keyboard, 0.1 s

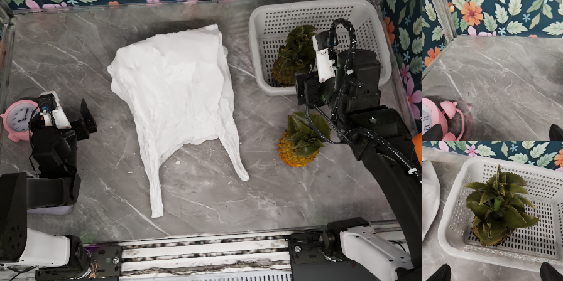R 225 668 377, -12 62 78, 96 -12 24, 81. L -376 795 351, -24 29 93, 97 5 23, 95. Camera 894, -1 95 31, 100 1 0

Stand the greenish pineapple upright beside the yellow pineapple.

R> f1 w3 x1
